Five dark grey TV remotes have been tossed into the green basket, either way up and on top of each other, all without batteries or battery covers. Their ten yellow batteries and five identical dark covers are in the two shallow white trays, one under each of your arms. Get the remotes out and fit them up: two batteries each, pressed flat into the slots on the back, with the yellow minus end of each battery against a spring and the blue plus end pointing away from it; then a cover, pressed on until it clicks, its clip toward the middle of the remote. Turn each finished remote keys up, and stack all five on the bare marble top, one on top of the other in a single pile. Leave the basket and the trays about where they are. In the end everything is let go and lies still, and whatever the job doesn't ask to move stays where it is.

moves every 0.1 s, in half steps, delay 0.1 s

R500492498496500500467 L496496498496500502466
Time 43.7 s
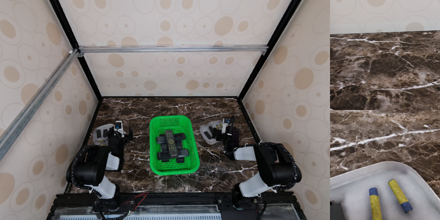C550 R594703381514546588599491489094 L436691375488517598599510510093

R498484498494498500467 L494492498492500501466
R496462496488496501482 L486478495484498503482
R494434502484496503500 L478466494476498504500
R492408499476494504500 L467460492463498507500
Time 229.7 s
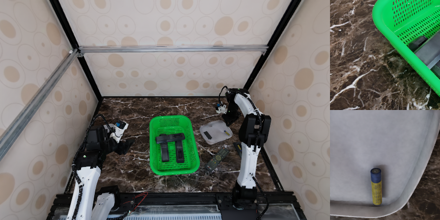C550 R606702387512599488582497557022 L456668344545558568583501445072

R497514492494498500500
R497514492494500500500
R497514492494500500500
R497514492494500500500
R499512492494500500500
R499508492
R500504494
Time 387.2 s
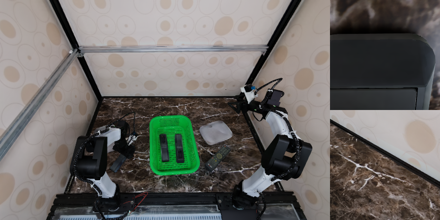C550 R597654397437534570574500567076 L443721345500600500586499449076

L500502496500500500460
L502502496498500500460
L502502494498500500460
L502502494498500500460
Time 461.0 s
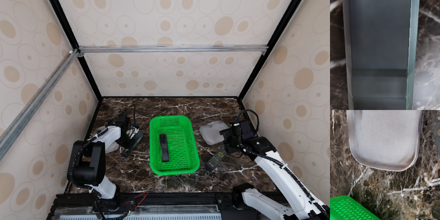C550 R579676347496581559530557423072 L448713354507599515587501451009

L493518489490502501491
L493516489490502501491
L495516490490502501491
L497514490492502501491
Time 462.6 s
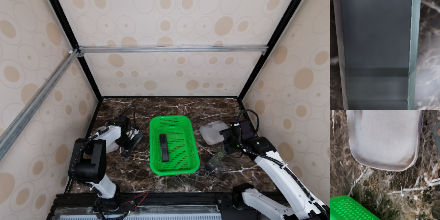C550 R579676347496581559530557423072 L447715353508599511587499451009

L498498496500500502514
L500498498500500502508
L500498498500500500505
hold
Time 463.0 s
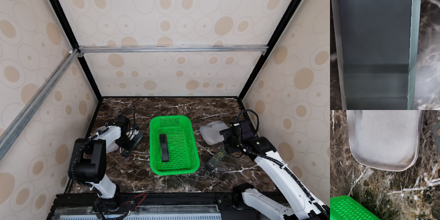C550 R579676347496581559530557423072 L447715352508599511587499451017

hold
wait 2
L500480502
L500464502
L502462506489500507500
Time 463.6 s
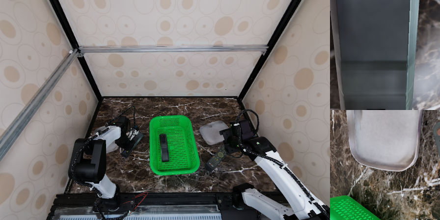C550 R579676347496581559530557423072 L447714351507599509587498451017

L503466514479498514500
L501478516468498522500
L498498500458496527500
L493504485452496531500
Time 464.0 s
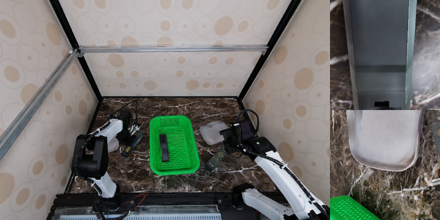C550 R579676347496581559530557423072 L449710355501600500586499450017

L489498483453496535500
L489500483464496527500
L487504481474496520500
L486512479481494513491
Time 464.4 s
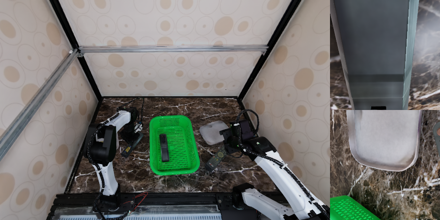C550 R579676347496581559530557423072 L449710355491598483586499450017

L489516489487496509491
L492520497489496507500
L494522500491496507500
L494520502491496507500
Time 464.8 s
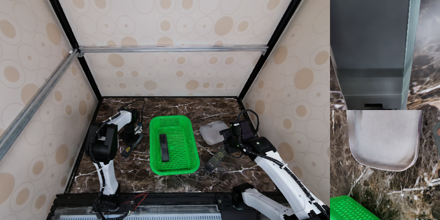C550 R579676347496581559530557423072 L448712353489597478587498450006

L494518502493496508500
L494520500494498506500
L492524495492498505500
L491532489488496505500
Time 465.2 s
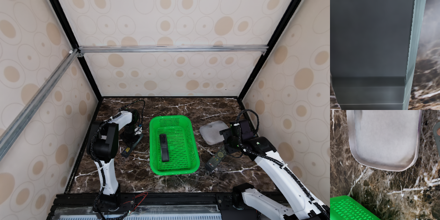C550 R579676347496581559530557423072 L448713352488596476587498450006

L489538481485496507500
L490544473481498507500
L489548465477498508500
L487546459475498508500
L483544453473498510500
L484542447469498510500
L482540443467498510500
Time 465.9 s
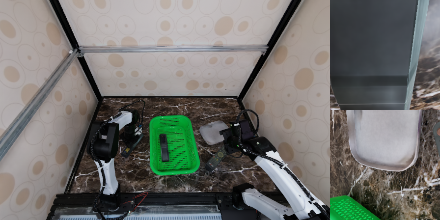C550 R579676347496581559530557423072 L448714352487596475587499450006

L482540443467498510500
L484540445469498510500
L500500500500500500500
L500500500
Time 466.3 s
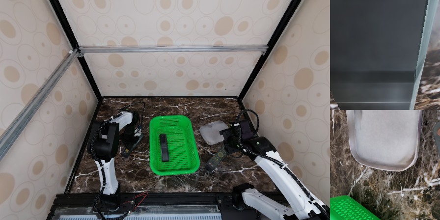C550 R579676347496581559530557423072 L446714350485595473587499450006

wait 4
L500496498
L500490498502498500500
L500486498
L500480498506498498500
L500478500
L500476500
L500470500
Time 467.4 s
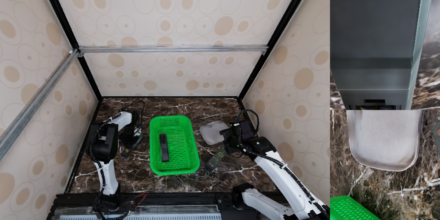C550 R579676347496581559530557423072 L447712350486596475587500450006

L500462498
L498452498502498498500
L498446500508498497500
L494456500515496491500
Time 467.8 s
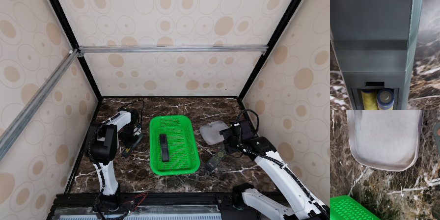C550 R579676347496581559530557423072 L447708350486596476587500450006

L490468497521496488500
L488488493521498486500
L490504497523500486500
L497506510519502489500
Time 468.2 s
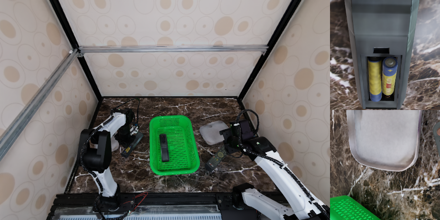C550 R579676347496581559530557423072 L445705347493599485588500453006

L499506516519502491500
L501502520517504493500
L501500514512502495500
L501496514510502497500
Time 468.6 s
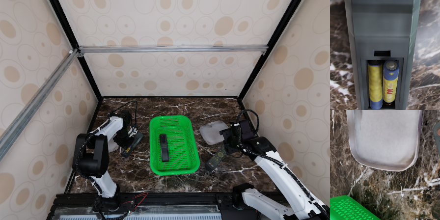C550 R579676347496581559530557423072 L444707347496600491588500452006

L501496512508502499500
L499496510
L499496508
L499496508
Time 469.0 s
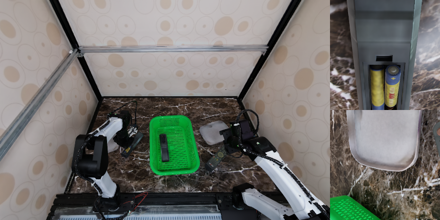C550 R579676347496581559530557423072 L444707348496600493587500451006

L500496504
L500496504
hold
hold
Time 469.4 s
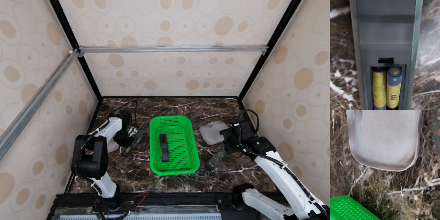C550 R579676347496581559530557423072 L444706349496600494587501451006

hold
L507504511490498503500
L515510519481498509500
L520518526473498516500
L523528518466498522500
L512526497470496520500
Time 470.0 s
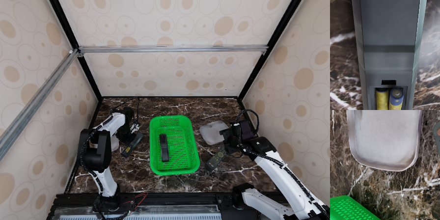C550 R579676347496581559530557423072 L448708355494599488587499450006

L499520486477494516500
L489520479481494513500
L489522483483496511500
L491528487485498509500
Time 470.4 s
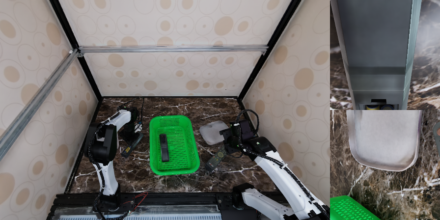C550 R579676347496581559530557423072 L449710355490598481587499451006

L493528489485498509500
L495526490487498507500
L495524492489498507500
L493528487487498507500
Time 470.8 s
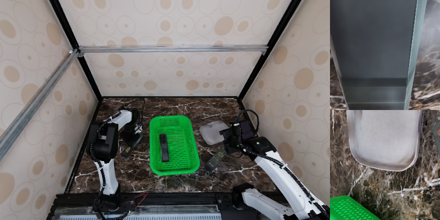C550 R579676347496581559530557423072 L449712354490597478587498451006

L491534483487498507500
L490540473483498509500
L489544465479498509500
L485546455475498510500
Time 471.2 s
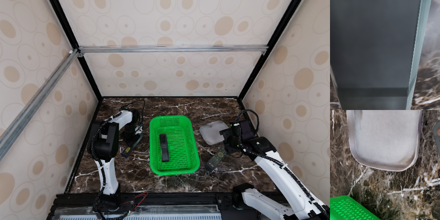C550 R579676347496581559530557423072 L449714354489597477587498451006

L482552445471498510500
L479550436467498512500
L477548428463498513500
L477532434465498513500
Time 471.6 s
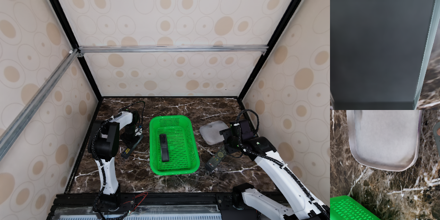C550 R579676347496581559530557423072 L448716352489596474587497451006

L475528428463498513500
L475528430463498513500
L477530434465498513500
L480528442469498512500
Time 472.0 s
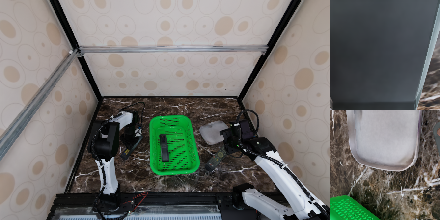C550 R579676347496581559530557423072 L447716349488595470587496451006

L484528447471498512500
L494522477485498507500
L502514506500498504500
L503514510502498504500
L507496521508498503500
L508476533516498501500
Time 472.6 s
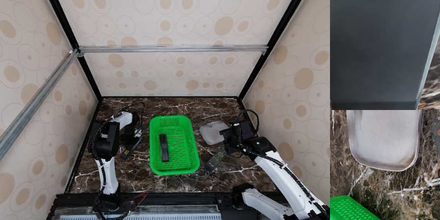C550 R579676347496581559530557423072 L447715349487595470587496452006

L504470530518498499500
L503468518516498499500
L496464502516498495500
L493464491519498491500
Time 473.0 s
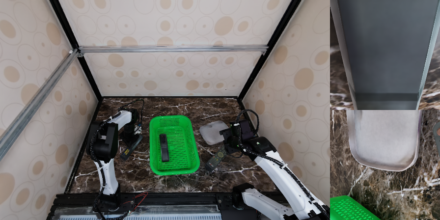C550 R579676347496581559530557423072 L448711354489597480587500451006

L489474481517500491500
L487484481513500493500
L489494485510502495500
L491500485508502495500
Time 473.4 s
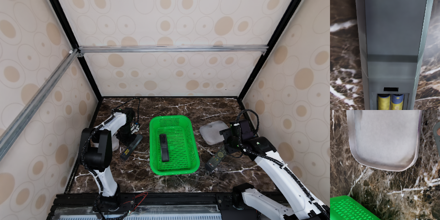C550 R579676347496581559530557423072 L446706352493599489588501452006

L493502487506502494500
L493500489506502494500
L493500489508502495500
L497502490
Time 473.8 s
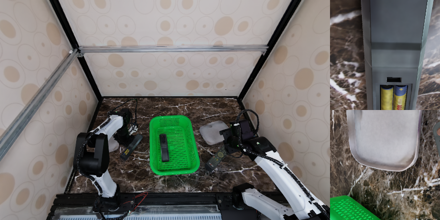C550 R579676347496581559530557423072 L444706350496600493588500452006

L498502494
L502504498
L502506496
L500506496
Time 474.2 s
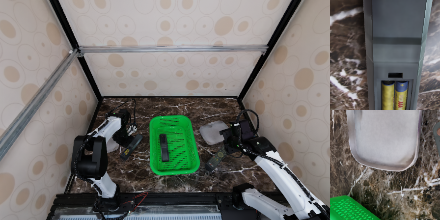C550 R579676347496581559530557423072 L444705350497600496588500452006

L500506494
L500506494
L500506496
hold
hold
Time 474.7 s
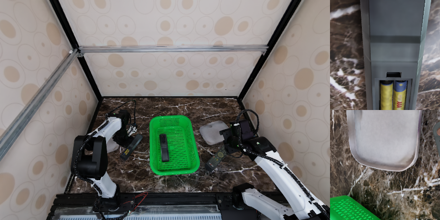C550 R579676347496581559530557423072 L444706349497600495588500452006

hold
L499510492508500499500
L495520484518500495500
L495526484520500495500
L496522500520500495500
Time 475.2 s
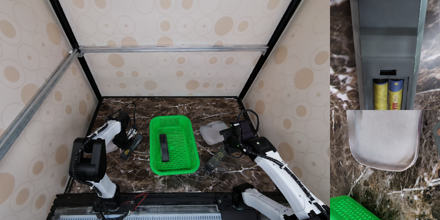C550 R579676347496581559530557423072 L443709344498600498588500452006

L499526520512500497500
L501534520502500498500
L499532516
L499532510494500500500
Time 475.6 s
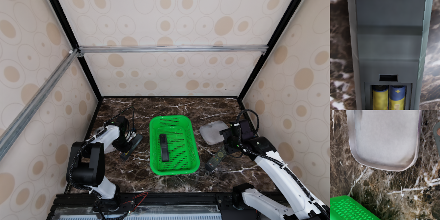C550 R579676347496581559530557423072 L443713346500600501588501452006

L500522506
L500518504
L498522498494500502500
L499526490490500501500
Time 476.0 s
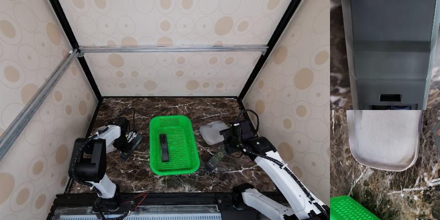C550 R579676347496581559530557423072 L443715346500600501587501452006

L497530484486500501500
L497524484488500501500
L497528480486500501500
L498532476482500501500
L498538472480500503500
L496542468478500502500
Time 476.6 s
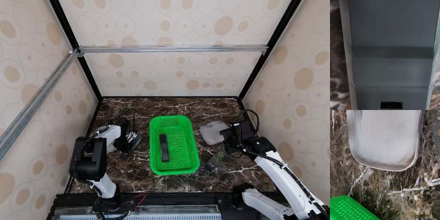C550 R579676347496581559530557423072 L443716346500600499587500451006

L496542468480500503500
L496542468480500503500
L496542468480500503500
L496542468480500503500
L496542468480500503500
L498542468480500501500
L496542468480500501500
L496542468480500503500
L496542468480500503500
L498526476484500501500
L499510484490500501500
L499496492494500502500
L500480500498500500500
L500474498
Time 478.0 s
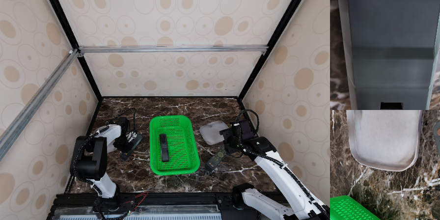C550 R579676347496581559530557423072 L443716346500600498587500451006

L500470500
L498456504
L495444508502498500500
L479438516502490500500
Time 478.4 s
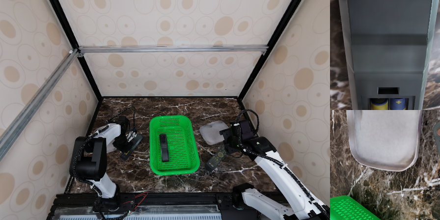C550 R579676347496581559530557423072 L443712346499600497587499451006

L464438521502482500500
L442450530500472500534
L431464533500468500534
L438478532498470500519
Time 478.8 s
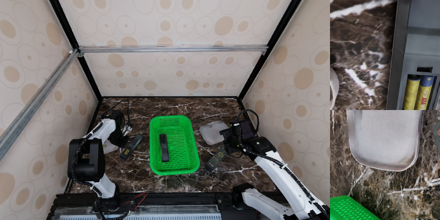C550 R579676347496581559530557423072 L435704351500600501592501462038

L438492532496468500500
L435494535496464500500
L431492539498462500500
L427490543498460500500
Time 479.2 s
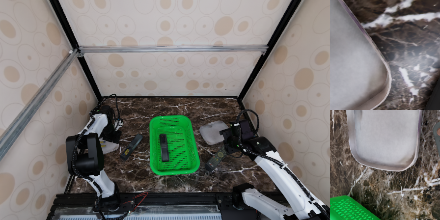C550 R579676347496581559530557423072 L424702357500600501598501478039

L427490543498460500500
L429492541498462500500
L429494541498460500500
L429494539498460498500
